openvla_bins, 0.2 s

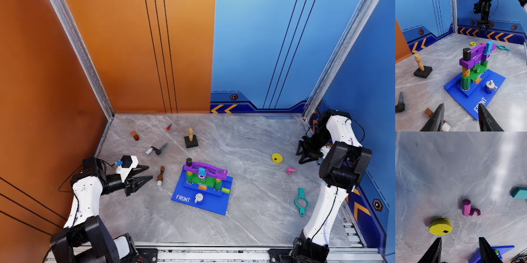R 468 119 932, -28 69 67, -9 68 -73, 43. L -186 153 754, 86 -18 47, 46 67 -58, 43. Camera 872, -1 -66 -75

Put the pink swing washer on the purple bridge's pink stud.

128 128 128 128 128 129 116 128 128 128 128 128 128 122
